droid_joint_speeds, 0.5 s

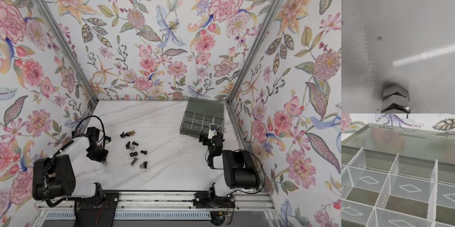R joints -2 88 15 57 3 -3, 370 -321 105, 95 -7 -30, -6 -100 4, 95. L joints 9 82 44 -53 0 25, 208 340 50, 0 1 -100, -27 -96 0, 23. Camera -135 -69 899, 64 0 -77, 0 -100 0

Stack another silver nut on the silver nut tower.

[0.00, 0.00, 0.00, 0.00, 0.00, 0.00, 0.00, 0.00, 0.00, 0.00, 0.00, 0.00, 0.00, 0.83]
